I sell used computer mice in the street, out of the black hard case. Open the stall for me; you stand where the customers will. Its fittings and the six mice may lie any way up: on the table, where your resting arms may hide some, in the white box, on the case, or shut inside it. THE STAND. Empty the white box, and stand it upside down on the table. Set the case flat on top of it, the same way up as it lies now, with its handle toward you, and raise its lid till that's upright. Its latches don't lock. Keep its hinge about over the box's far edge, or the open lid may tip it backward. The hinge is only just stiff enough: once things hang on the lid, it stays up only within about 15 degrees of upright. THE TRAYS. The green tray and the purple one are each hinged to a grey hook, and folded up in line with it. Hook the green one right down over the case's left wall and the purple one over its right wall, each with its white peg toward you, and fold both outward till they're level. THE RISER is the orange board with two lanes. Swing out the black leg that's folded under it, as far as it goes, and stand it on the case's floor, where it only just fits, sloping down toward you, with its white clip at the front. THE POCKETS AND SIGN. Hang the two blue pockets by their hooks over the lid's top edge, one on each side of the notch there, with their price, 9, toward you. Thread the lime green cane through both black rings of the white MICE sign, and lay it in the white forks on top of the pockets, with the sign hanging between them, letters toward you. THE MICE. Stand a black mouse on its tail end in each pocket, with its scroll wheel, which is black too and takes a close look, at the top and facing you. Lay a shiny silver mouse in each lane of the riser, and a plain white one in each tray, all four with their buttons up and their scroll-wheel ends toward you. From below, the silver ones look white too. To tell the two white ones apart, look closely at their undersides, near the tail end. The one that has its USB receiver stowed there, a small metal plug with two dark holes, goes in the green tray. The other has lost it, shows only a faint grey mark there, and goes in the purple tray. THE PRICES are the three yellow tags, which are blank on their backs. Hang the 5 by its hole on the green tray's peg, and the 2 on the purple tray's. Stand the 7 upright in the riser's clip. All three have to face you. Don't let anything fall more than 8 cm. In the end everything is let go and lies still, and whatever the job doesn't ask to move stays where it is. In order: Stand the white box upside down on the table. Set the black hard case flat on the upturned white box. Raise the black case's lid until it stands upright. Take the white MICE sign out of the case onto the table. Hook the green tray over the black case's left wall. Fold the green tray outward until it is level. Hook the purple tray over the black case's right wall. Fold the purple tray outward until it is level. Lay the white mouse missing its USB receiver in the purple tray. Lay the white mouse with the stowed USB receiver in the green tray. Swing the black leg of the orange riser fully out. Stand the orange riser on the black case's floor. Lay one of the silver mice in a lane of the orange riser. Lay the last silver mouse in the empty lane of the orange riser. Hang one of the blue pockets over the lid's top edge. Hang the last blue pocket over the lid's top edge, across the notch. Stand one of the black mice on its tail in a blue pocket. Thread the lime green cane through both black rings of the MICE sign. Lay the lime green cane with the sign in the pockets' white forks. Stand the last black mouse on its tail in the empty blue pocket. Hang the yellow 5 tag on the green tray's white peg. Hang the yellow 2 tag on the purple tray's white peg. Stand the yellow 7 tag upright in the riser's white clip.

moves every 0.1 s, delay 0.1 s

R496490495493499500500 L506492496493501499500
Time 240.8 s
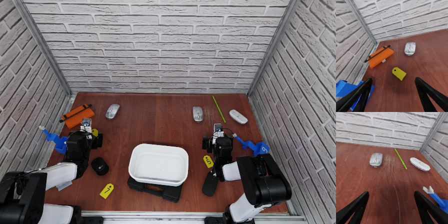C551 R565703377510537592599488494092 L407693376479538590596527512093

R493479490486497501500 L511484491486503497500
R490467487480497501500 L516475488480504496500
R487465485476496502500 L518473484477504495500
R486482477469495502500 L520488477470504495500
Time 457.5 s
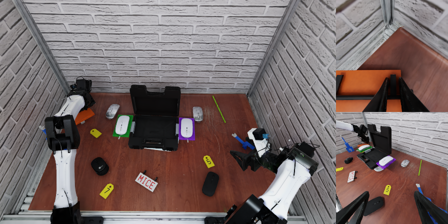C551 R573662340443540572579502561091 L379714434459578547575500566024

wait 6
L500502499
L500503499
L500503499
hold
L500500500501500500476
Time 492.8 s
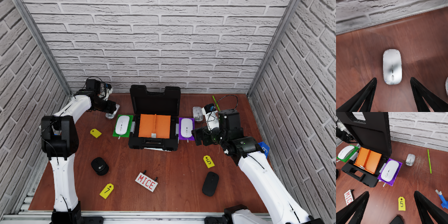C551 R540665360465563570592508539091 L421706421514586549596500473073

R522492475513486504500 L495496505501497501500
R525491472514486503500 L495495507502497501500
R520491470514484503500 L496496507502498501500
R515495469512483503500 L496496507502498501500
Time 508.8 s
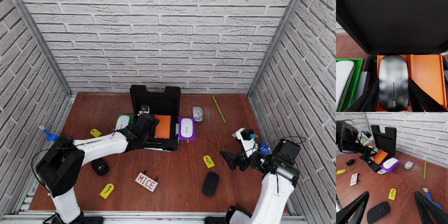C551 R563662340443540572579502561092 L477692385506560580600500493058

hold
hold
hold
hold
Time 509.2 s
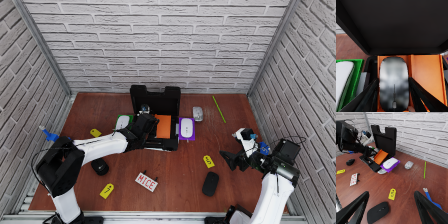C551 R563662340443540572579502561092 L478692386507559580600500492064

hold
R498504514497502499481 L499496494
R496509528495505498481 L498493490
R495513539494508497489 L498490486
R501515547493512497500 L494478480501500499500
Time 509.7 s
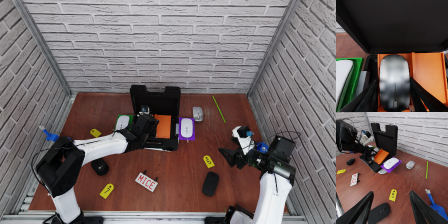C551 R560664343442543570578504562073 L477693385506561579600501492064

R507513552494516496500 L491468475502501498500
R508511553495516496500 L489463472503502498500
R508509553496516495500 L481463477504506498500
R507505553498516495500 L474466483504509499500
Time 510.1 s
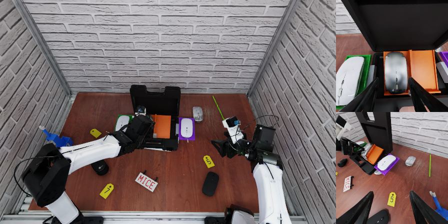C551 R557672355448552568583509556073 L474685379509559580599499490064

R506501555499515494500 L469468487504512500500
R505498556500515494500 L467466492505514500500
R504498556500514495500 L470466491505516499500
R503499555500514495500 L473468488505518500500
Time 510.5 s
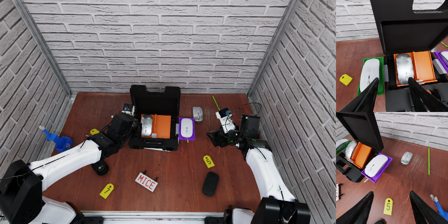C551 R556678368458561567588511546073 L463676375516555582598498482064

R503500554500514495500 L475470485505519500528
R502501554500513495500 L475473483505519500528
R501501553499513495500 L476474481504520500516
R500503553499513496500 L476478477504520500500
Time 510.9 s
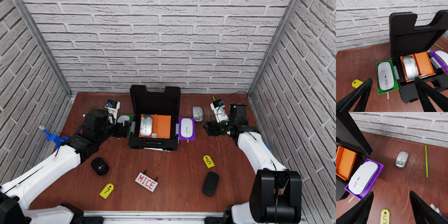C551 R554682381467568566593510537073 L450666373527549583595499470091

R499504552498513496500 L477480474504520500500
R499507549497513496500 L479483470503520500500
R499510548496513496500 L480487467503520500500
R498513546495513496500 L481491464503519500500
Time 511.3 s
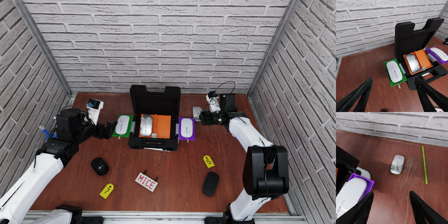C551 R553686396476572565596508527073 L438660368536545581591500459091

R498515544494513496500 L482495461502519499500
R498519541493513495500 L486500458501518499500
R498521539492513495500 L489503456501517499500
R498523535492513495500 L493506456501516498500
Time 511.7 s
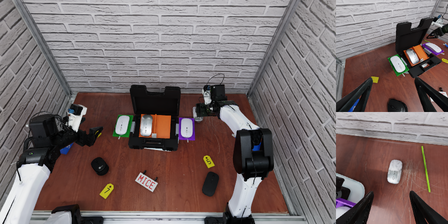C551 R551691409484578561598507517073 L426658360543543579587502451091

R499518524494511496500 L500504465500514498500
R500520513495509496500 L503504469500513498500
R501519507495508497500 L504504472500512497500
R501518509496508497500 L501503474501510497500
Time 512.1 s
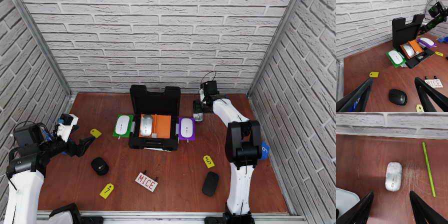C551 R550697415491583556600505508073 L421660351549543576583502445091

R500517510497507497500 L503501476501509497500
R499515508498506497500 L506501479501509497500
R499512508499505497500 L507499481501508497500
R499510508500504497500 L506498484501507497500
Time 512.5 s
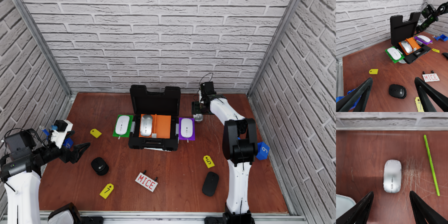C551 R550702416495585552600504503073 L418662346552543574581502442091

R499509509500504497500 L506497485501506497500
R499509509500504498500 L505497486501505497500
R499509509500504498500 L505495487501505497500
R499507508501503498500 L506494490501505497500
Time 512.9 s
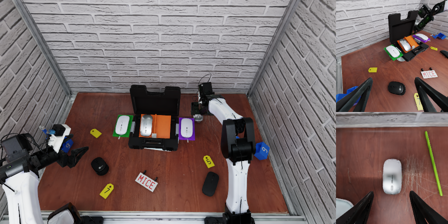C551 R549705416497586550600503500073 L417663343553543573580502440091

R499505507501502498500 L508492493501505497500
R499503507501502498500 L509489495502504497500
R499503507501502498500 L508488496503503497500
R499503508502502498500 L507488497503503497500
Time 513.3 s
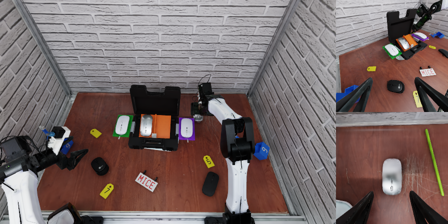C551 R550706417497587550600503499073 L417664341554543572579501439091

R499503507502501498500 L507488497502503497500
R499503506 L506489497502502498500
R499500506 L504492498
R500497506 L503497498
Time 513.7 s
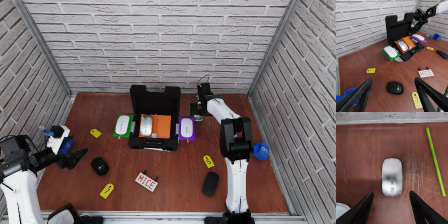C551 R549707417499587549600502498073 L418662341556541572578501438091

R500496505
R500498503
hold
hold
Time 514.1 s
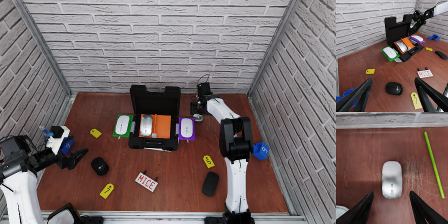C551 R549706419500586551600502498073 L419661340557540572578501437091

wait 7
R500510503
R500518506
R500518507
R501518508
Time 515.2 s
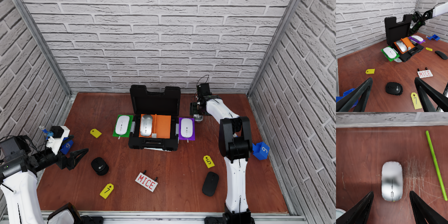C551 R549710419500586551600501498073 L419661340557540572578501437091

R501511510
R501507512502499500500
R500502511
R500501510
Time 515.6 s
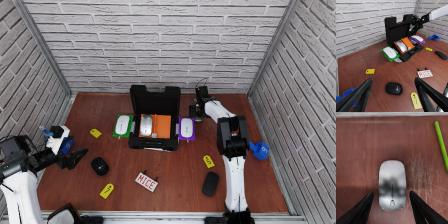C551 R549715420500587549600501498073 L419661340557540572578501437091

R500501509
R500503509
R501505508
R501506508
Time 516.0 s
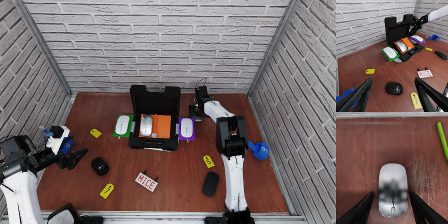C551 R549717422500587550600501498073 L419661340557540572578501437091

R501503507
R500499507
R500497505
R500495505
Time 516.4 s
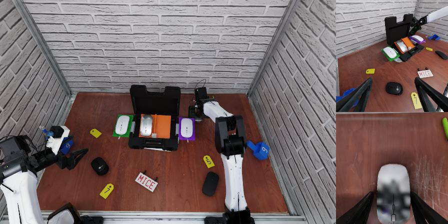C551 R549719423500587549600501498073 L419661340557540572578501438091

R500496504
R500497504
R500497503
R500499502
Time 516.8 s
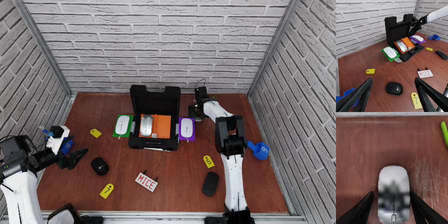C551 R549718424500586550600501499073 L419661340557540572578501438091

hold
hold
hold
hold
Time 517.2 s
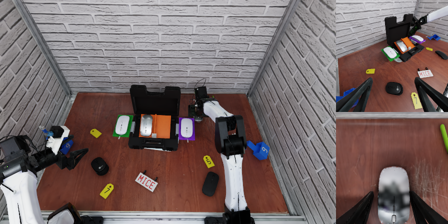C551 R548718424500586551600501499073 L419661340557540572578501438091

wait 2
R501500500500500500476
R501500500500500500476
R501500500500500500487
R501500500500500500494
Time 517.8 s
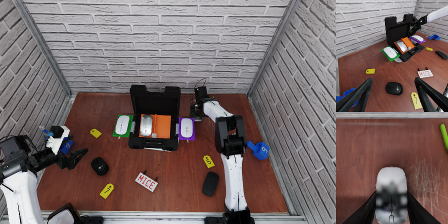C551 R549718424500586551600501499056 L419661340557540572578501438091

R501499500500500500494
R501500500500500500494
R500493500500500500504
R500486499
R500470499
R499457499
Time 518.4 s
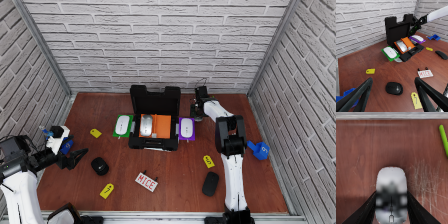C551 R549717424500586551600501499056 L419661340557540572578501438091

R499461498
R500470497
R500482493
R500483493
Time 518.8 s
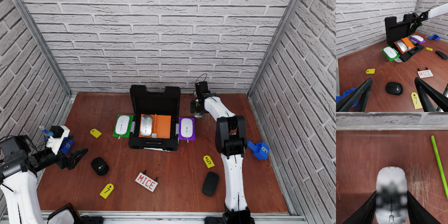C551 R549712425500586550600501499056 L419661340557540572578501438091

R499481497
R499481498
R499481499
R499481500503500500500
